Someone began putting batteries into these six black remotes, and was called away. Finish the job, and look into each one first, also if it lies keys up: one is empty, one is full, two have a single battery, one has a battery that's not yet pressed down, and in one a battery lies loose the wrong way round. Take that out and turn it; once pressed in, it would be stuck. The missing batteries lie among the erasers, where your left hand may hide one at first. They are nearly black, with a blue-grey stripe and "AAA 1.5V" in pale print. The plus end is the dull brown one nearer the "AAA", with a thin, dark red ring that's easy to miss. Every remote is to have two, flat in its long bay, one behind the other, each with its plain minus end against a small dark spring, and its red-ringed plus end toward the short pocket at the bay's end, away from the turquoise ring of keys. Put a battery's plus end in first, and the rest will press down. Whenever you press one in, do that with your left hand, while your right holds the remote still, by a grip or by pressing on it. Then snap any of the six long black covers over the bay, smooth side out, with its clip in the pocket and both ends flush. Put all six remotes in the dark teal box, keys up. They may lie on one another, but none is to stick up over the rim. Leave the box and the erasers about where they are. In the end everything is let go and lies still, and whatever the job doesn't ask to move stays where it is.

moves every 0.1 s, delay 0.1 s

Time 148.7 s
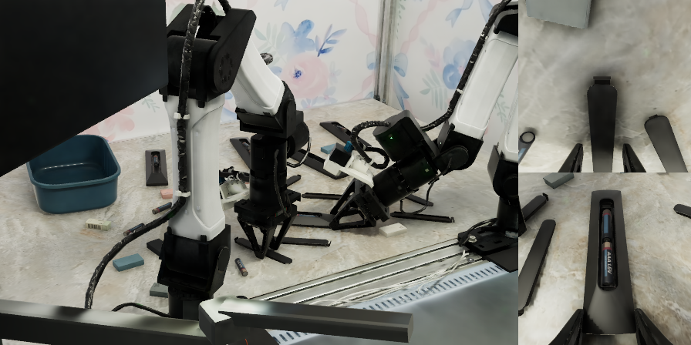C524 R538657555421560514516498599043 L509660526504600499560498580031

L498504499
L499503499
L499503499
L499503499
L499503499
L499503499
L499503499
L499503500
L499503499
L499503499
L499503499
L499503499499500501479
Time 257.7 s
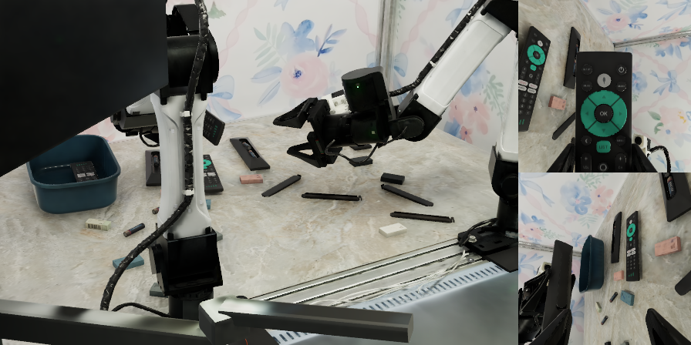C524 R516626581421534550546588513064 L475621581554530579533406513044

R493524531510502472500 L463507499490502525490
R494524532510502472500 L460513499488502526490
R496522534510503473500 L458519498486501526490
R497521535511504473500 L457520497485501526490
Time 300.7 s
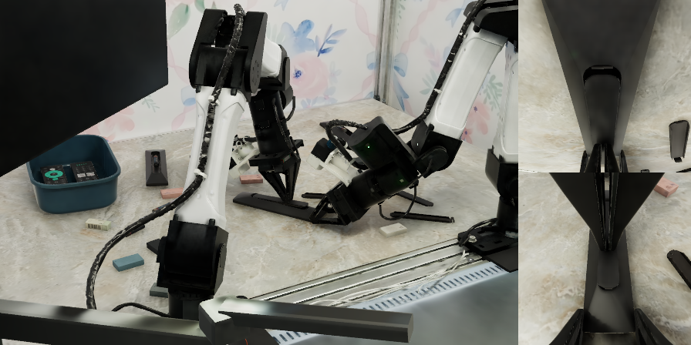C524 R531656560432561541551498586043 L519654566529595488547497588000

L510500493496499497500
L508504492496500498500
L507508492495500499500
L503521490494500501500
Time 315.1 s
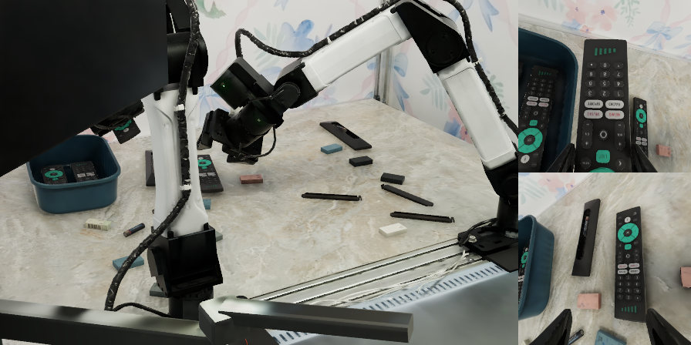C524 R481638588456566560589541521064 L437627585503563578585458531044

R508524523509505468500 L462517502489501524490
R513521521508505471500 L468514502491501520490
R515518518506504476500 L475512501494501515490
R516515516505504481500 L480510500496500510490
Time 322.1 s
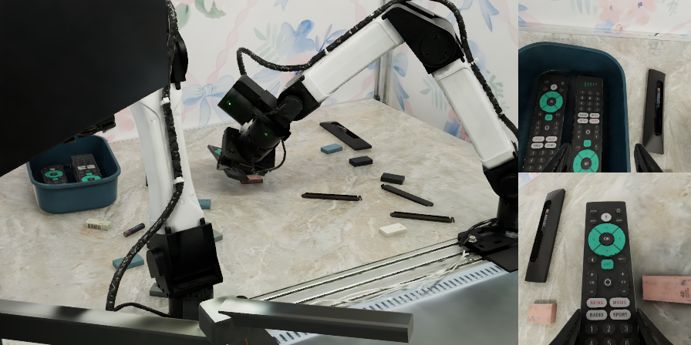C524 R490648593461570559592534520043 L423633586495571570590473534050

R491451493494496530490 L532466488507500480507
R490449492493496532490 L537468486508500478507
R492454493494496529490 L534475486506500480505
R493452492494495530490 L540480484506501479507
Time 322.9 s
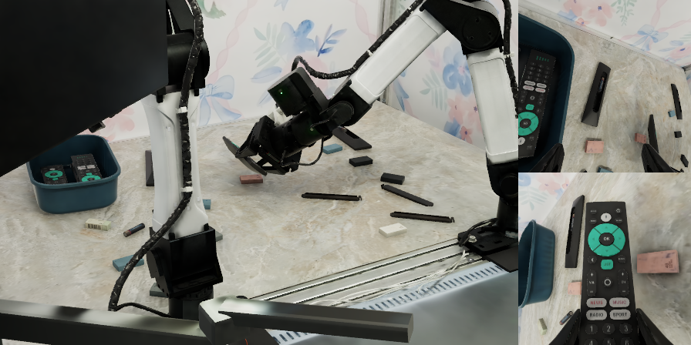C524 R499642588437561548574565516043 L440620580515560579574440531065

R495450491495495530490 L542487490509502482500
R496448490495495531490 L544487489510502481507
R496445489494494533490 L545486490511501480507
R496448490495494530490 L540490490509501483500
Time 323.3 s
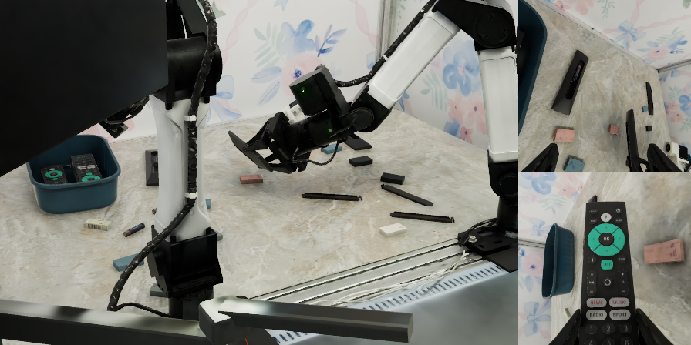C524 R503638586427552544562578511043 L451618577524551583562426527074

R498445490495494531490 L542489490510501482507
R498442488495494533490 L542487491511501481507
R499446489496494530490 L538491490509501483500
R501445488495494532490 L540489491510501482500
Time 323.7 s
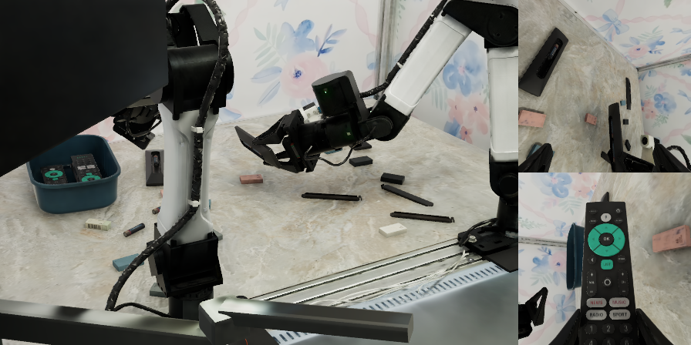C524 R507635584418542539548588506043 L463618574531540586548415522083

R502442488495494534490 L541488491512500481500
R501445489496494531490 L536490491510500483500
R503442488496494532490 L536489492510499482500
R505438487496493535490 L535486495512498481500
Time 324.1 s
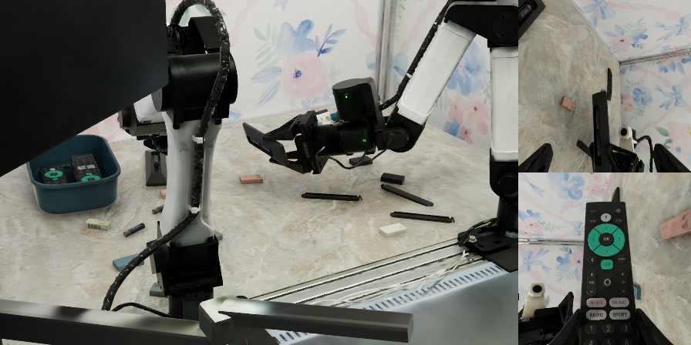C524 R510633582412531536533594499043 L476619571537529588533407516083

R505444488498494530490 L541490494512498480500
R501449491500495524490 L542491494512498479500
R496454494502495519490 L536489499513496480500
R496460495503495516490 L532492503512495480500
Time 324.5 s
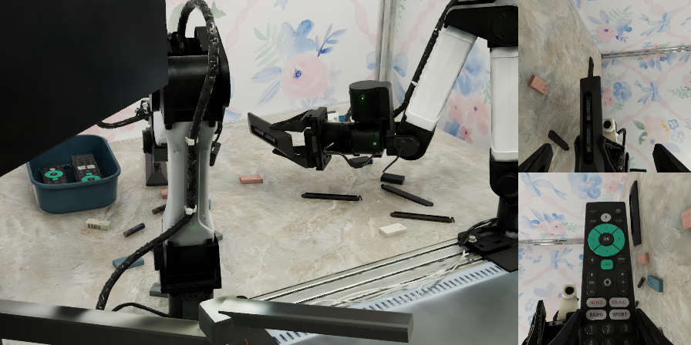C524 R513628580408518534518598494043 L490619570543515589516402509083

R496464495503495514490 L528497511510495484500
R497467495503496512490 L523498515509495488500
R497471496503497511490 L514495512508495492500
R498476497502497508490 L504488507508495495500
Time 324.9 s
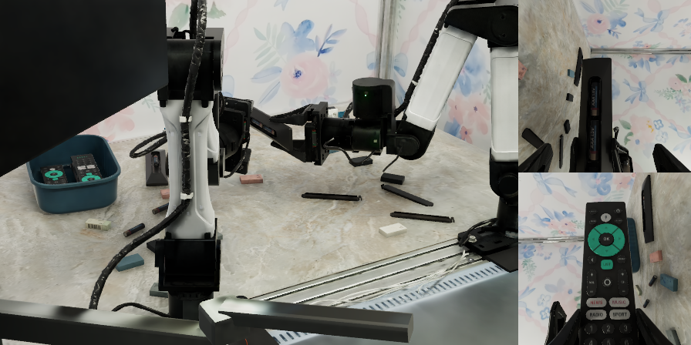C524 R512624579406512532511599495043 L501624574543507590502400506083

R498483498502498506490 L499482503508496497500
R499491499501499503490 L501484508506498498500
R499497500 L506491513504499498500
R499500501 L509495515
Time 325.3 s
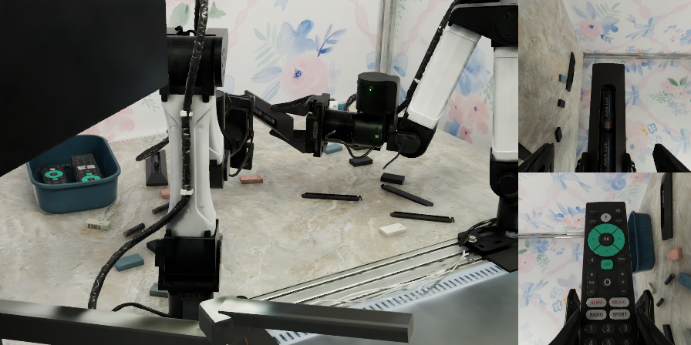C524 R512619579405505530505600497043 L502621577540501592500400501083

L508498510
L506498507
L505497507
R499502501 L505498507
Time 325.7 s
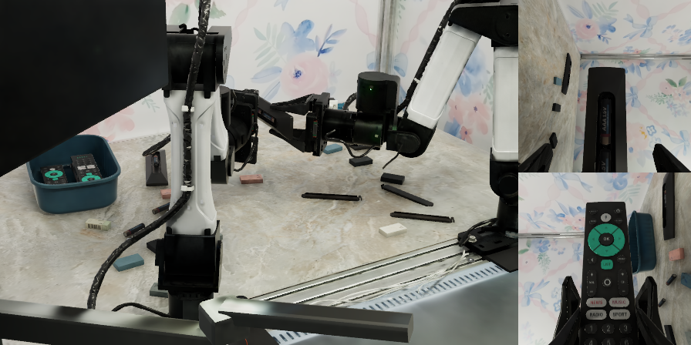C524 R512618579405505530504600497043 L503620581540499592500400499083

R499502501 L506500506
R500503501 L505501504
R500504500 L505501504
R500504500 L505501505
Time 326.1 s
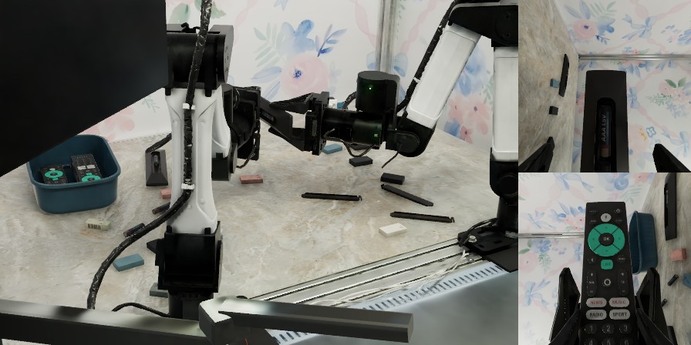C524 R512618579405504530504600497043 L504620584539499592500400499083

R500504500 L505501503
R500504500 L505503501
R500504500 L504504498
R500503500 L503504498
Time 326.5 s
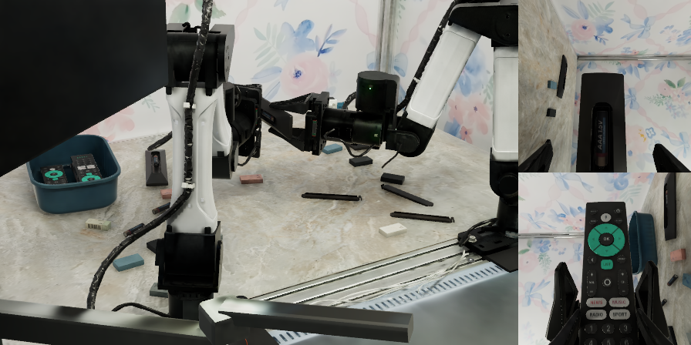C524 R512618579405504530504600497043 L505619585539498592500400498083

R500503500 L503503498
R500502500 L503503498
L503503498
L502503498
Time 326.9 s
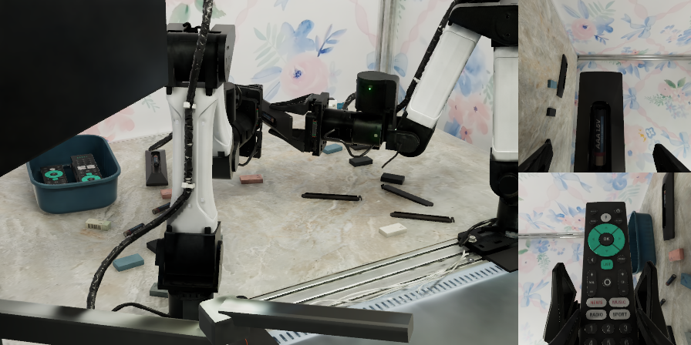C524 R512618579405505530505600497043 L505619585539498592499400498083

L500503498
L500503498
L500503498
L500503498
L500503499
hold
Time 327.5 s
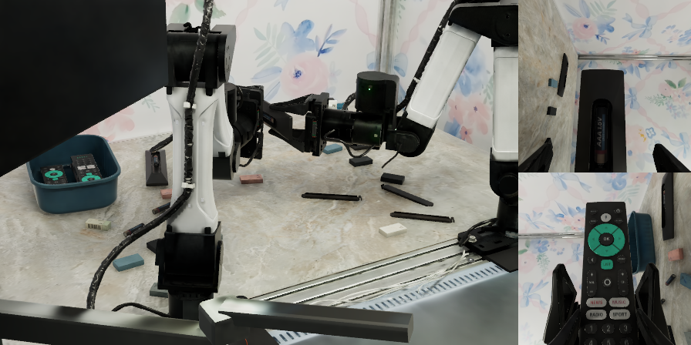C524 R512618579405505530505600497043 L505620585539498592499400499083

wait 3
L501500500
L503499501
L502499501
L502499501
L500498501
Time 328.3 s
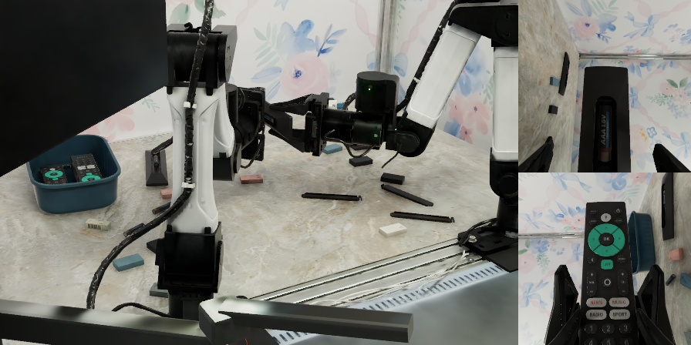C524 R512618579405505530505600497043 L506620585540499592499400500083

L499498501
L500497501501500500460
L500497501501500500460
L500497501501500500465
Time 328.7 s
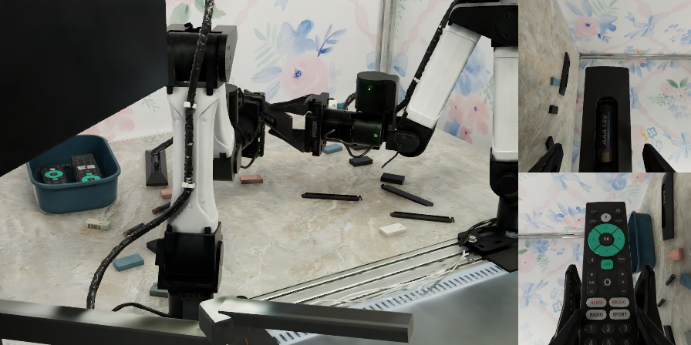C524 R512618579405506530505600497043 L506620585540499592499400500054

L500498501500500500486
L500498501500500500487
L500498501500500500487
L500498501500500500487
L500498501
L500498501
R500500500500500500523
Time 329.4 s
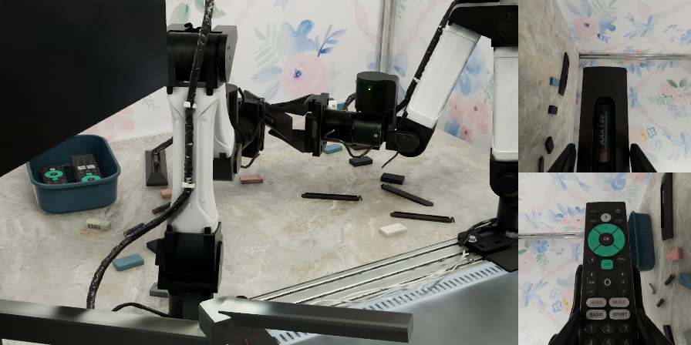C524 R512619579405506530505600497043 L506620585540499592499400499043

R500500500500500500523
R500500500500500500515 L500498501
L500494501
R500503500 L499492501503500500490
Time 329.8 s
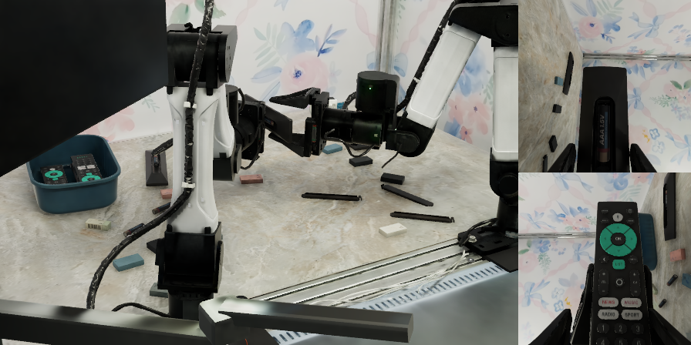C524 R512618579405505530504600497064 L506622585540501592499400502043

R500503500 L500493501503500500490
R515502498500501499500 L492495488504499501490
R530502497500502499500 L484496476505499502490
R530502497 L485497476505499502490
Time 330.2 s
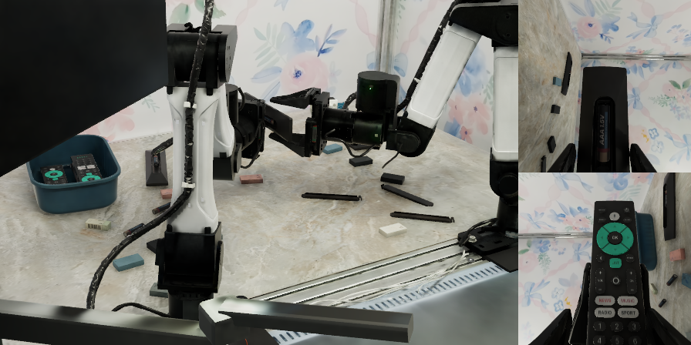C524 R513618578405505530504600497064 L506622584540501592499400501043

R532497507500506500500 L485495478502498506490
R533495519500510500500 L488492481500497509490
R540498525499513499500 L489496478496496512490
R537500533499514497500 L487506479492495513490
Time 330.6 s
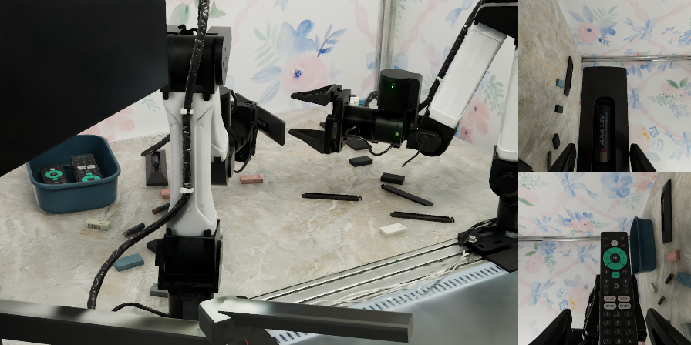C524 R523615580406502534502600498064 L502619578537500593503400499043

R531503537498514496500 L486519480488494513490
R527506541497514495500 L485528481485493514490
R525508540497513494500 L484532479483492515490
R524506540497513495500 L485531477482491515490
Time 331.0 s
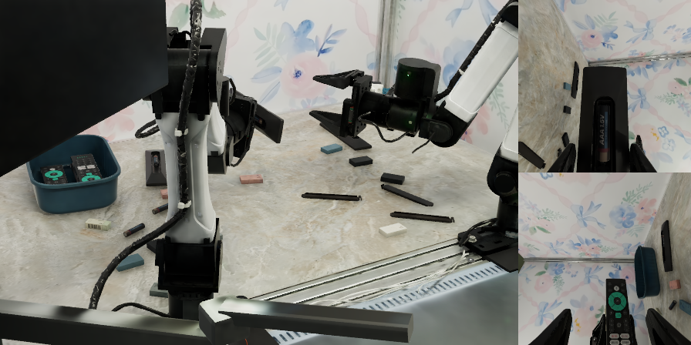C524 R533611592413500549500600498064 L500617573533508594514401504043

R518505532497510496500 L487530478483492514490
R510504518498505497500 L489535476481491515490
R503503507498501498500 L492540474478491516490
R501503501 L496544474475490517490
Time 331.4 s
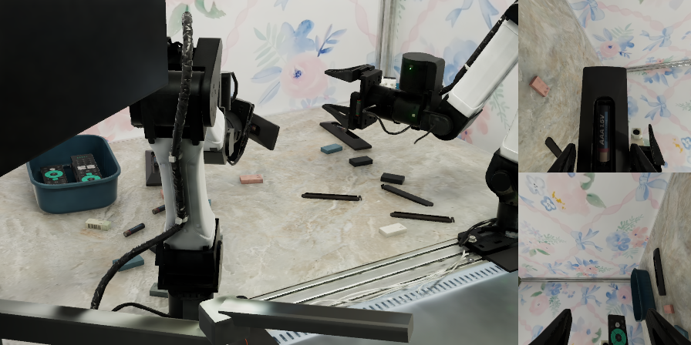C524 R538611601419503558502600497064 L497619567523522595525404516043

R501502500 L497544475474489518490
L499542480474488519490
L499538484475488519490
L499535488476487519490
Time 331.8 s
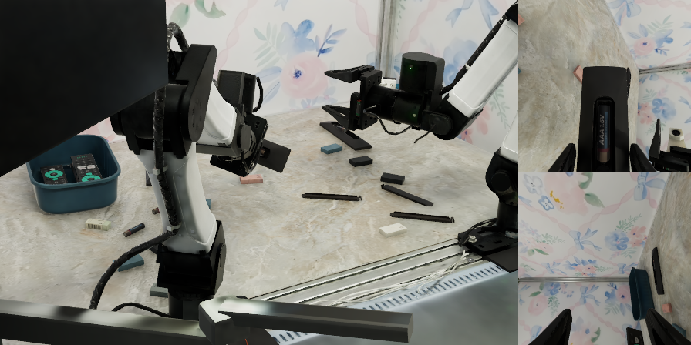C524 R538612601419504558503600497064 L500629561513544589537415537043

L498537489476487519490
L497538490476487519490
L496536490476487520490
L495534492477487520490
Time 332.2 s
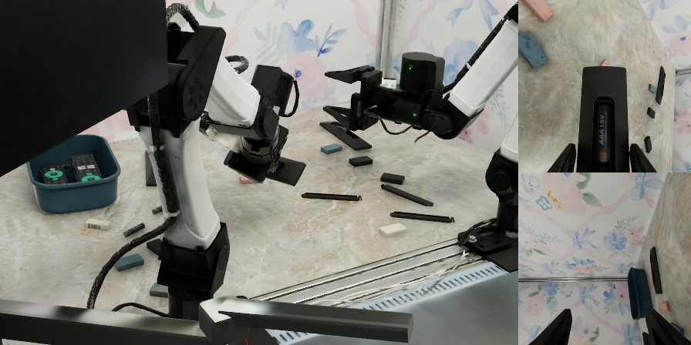C524 R538612601419505558504600496064 L505636561498562578546431556043

L495532492477487521490
L494531491477487521490
L493531490477488522490
L492530489477488523490
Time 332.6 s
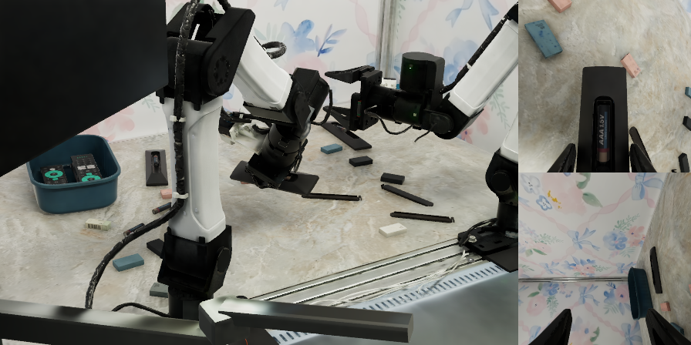C524 R538612601418505558504600496064 L509643563482575564549450571043

L490530488476489525490
L490528488476489526490
L488526487476490526490
L483519483480492522490
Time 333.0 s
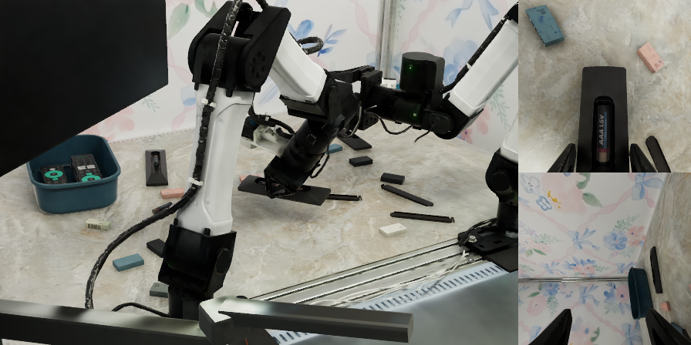C524 R538612601418505558503600495064 L514651567466581548549471582043

L482515482484494519490
L481512481486496517490
L485512485488497515490
L487513487489498514490
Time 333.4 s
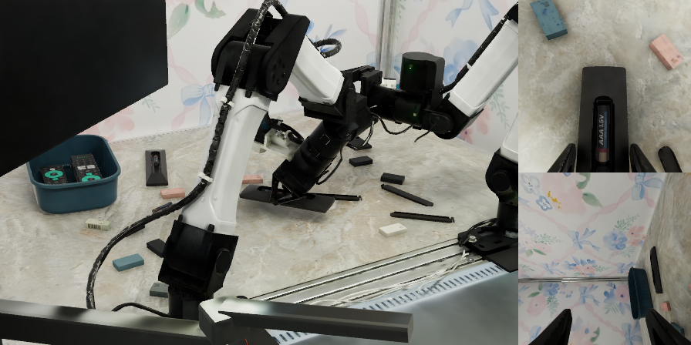C524 R538612601418505558503600495064 L515655568458582538547484587043

L486512486490499514490
L486510487491499513490
L486509487492499512490
L486509488492499512490
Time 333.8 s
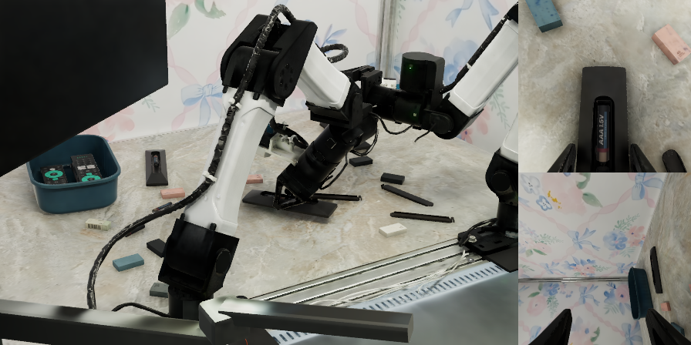C524 R538612601418505558503600495064 L517658569455582535546487588043

L486508487492500512490
L485507486492500512490
L485506484492500511490
L484506484492500510490
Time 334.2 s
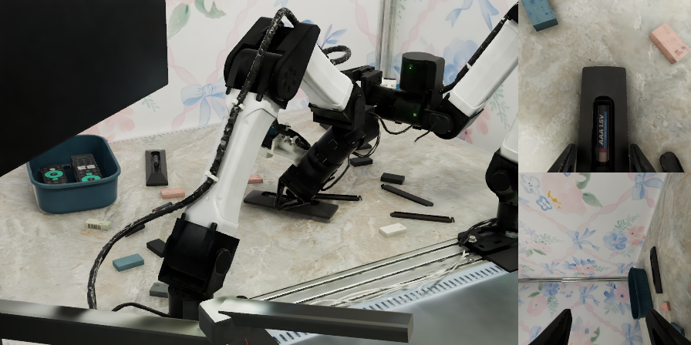C524 R538612601418505558503600495064 L517659570454581535546488588043

L484506484492500510490
L485506484492500510490
L485506484492500510490
L487504486493499508490
L491503489494499505490
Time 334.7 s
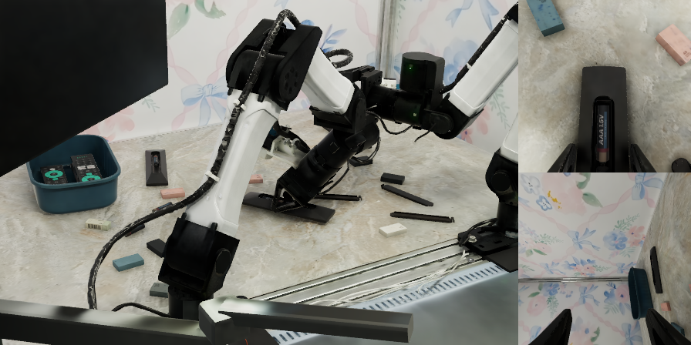C524 R538612601418505558503600495064 L515660569450580533547493588043

L494501492496499503490
L497500496
hold
hold
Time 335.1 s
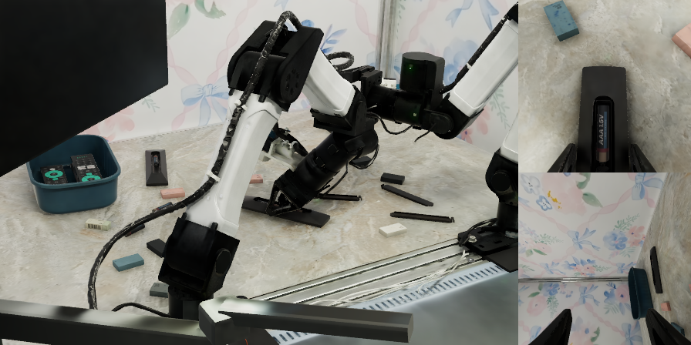C524 R538612601418505558503600495064 L513660566446579529546499589043

hold
hold
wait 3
R514501501501500498500 L501500501501500499518
R528502501503499497500 L501500501501500499518
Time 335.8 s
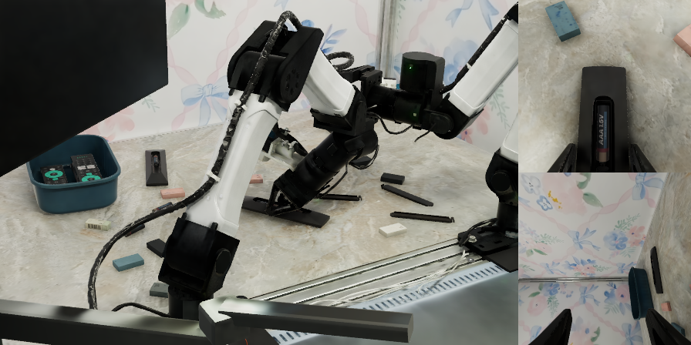C524 R539612601419505558503600496064 L513660566446579529546499589044

R535507494507496490500 L497486502501499499514
R532521485509492482500 L493471502501498499500
R515527483505490481500 L493472502
R507534480504490480500 L481468502501494499500
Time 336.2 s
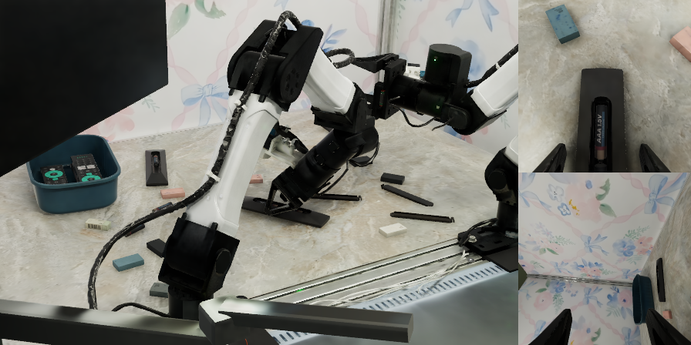C524 R550605602420498559503600507064 L513658567446579529546499589059

R504540478503490479500 L469467502500490499500
R508539477504491479500 L460466503500488499500
R509535477506492479500 L456469503500487499500
R507535476506492479500 L456474502500487499500
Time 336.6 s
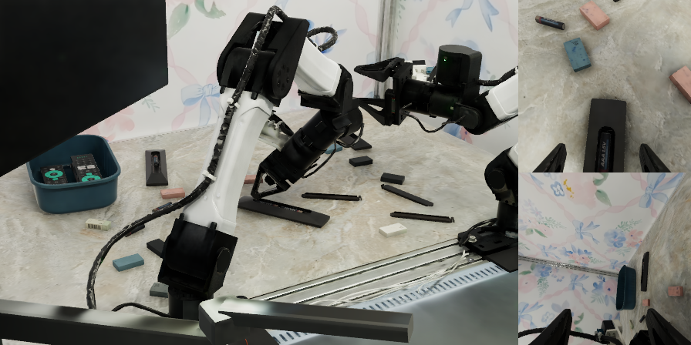C524 R553607597416504553517597518064 L503650569443579523536499593059

R505538475506492478500 L455478502500487499500
R502542472506491477500 L455481502500488499500
R501543470506491476500 L455481503501488499500
R499542473505492478500 L464482502501491499500
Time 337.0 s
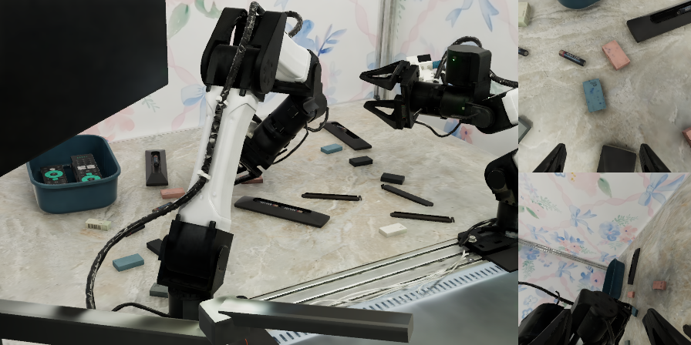C524 R555608591414509550526592529064 L490647571440579515524499597059

R500542473506493476500 L479484501501495498500
R500542473508493474500 L492487499
R499544470510493472500 L498488498
R499541471513494472500 L500489498
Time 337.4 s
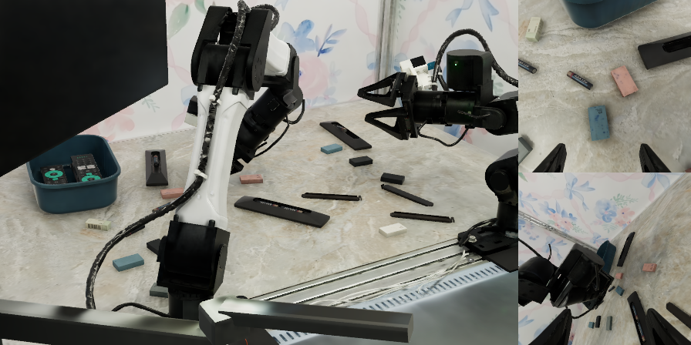C524 R553613581411517543536583542064 L483646572439579511516499599059

R499537474515495473500 L500489498
R499534478516496474500 L501489498
R498532483517496475500 L501490498
R496532485518496475500 L500494499
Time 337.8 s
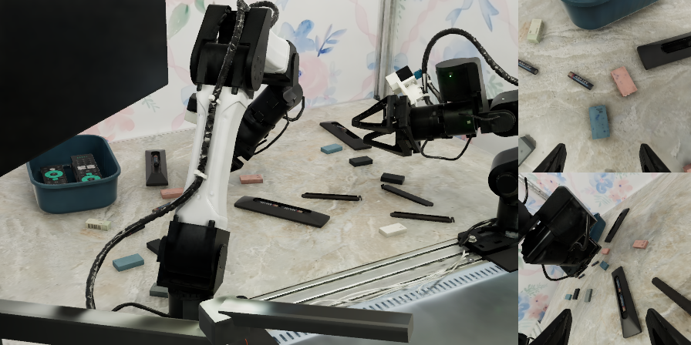C524 R550620570412530536547568557064 L483644572440579511517498599059

R494534487518496475500
R493532487519496476500
R491530489519495478500 L501502500
R489526491520495480500
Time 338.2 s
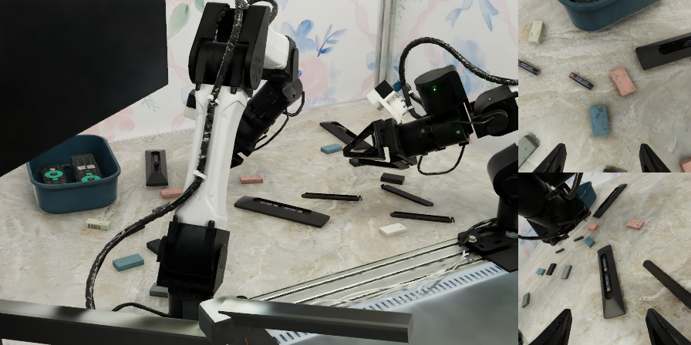C524 R546630563418545535555545570064 L483643572441580512517498598059

R487523493520494482500
R484521493520493483500
R483521494519493484500
R483518495518493486500
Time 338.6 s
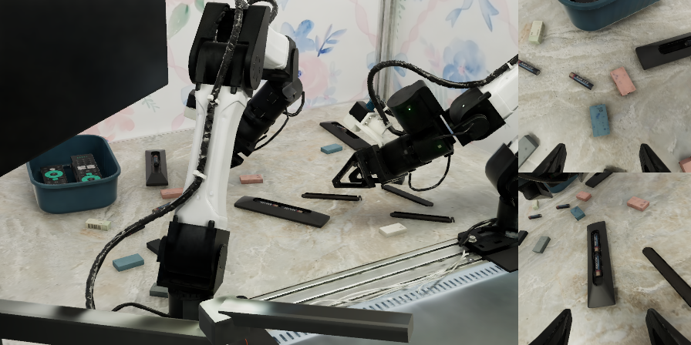C524 R541640558427557537556519581064 L483643572441580512517498598059

R487513498514495489500
R490511499511497493500
R492511500507498496500
R493513498505499497500
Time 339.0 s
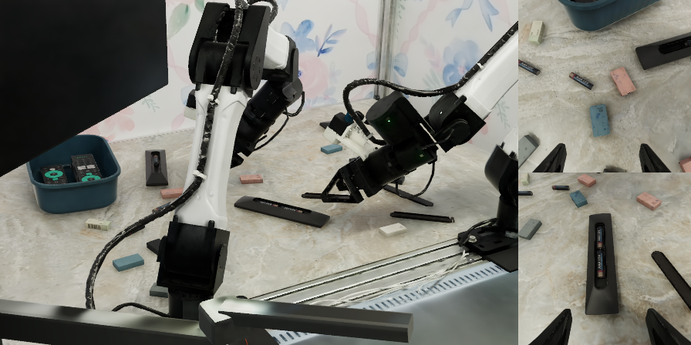C524 R536644557430560540552504585064 L483643572441580512517498598059

R494512498504499497500
R494510498504499498500
R494508498503499499500
R495509498503499498500
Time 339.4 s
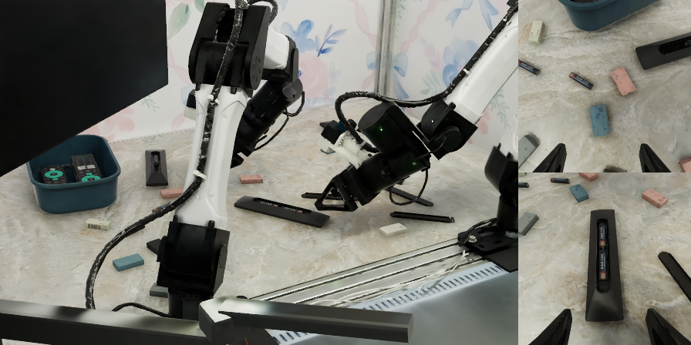C524 R533647557431560540551501586064 L483643572441580512517498598059

R495510498503499498500
R496508498503500498500
R499507498503500498500
R501504498503500498500
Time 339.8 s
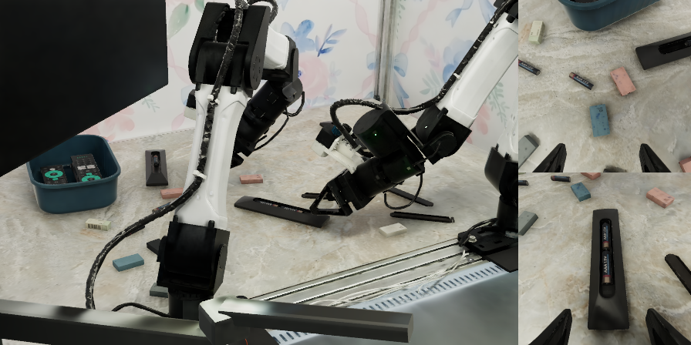C524 R531649556431560541551501586064 L483643572441580512517498598059

R502504499502500498500
R503505500502500497500
R503506500502500497500
R503506499502500497500
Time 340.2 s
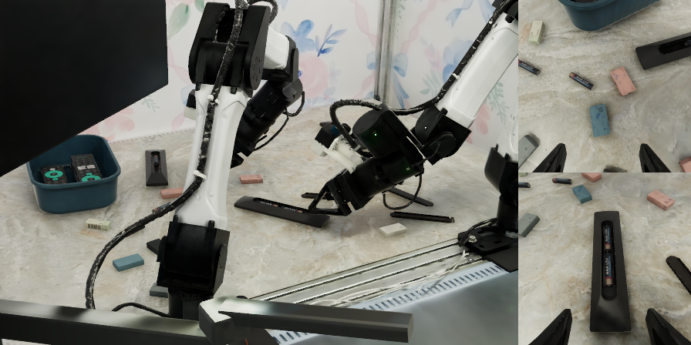C524 R531649556431559541551500586064 L483643572441580512517498598059

R503505499502500497500
R502503500
R502502501
R502502501
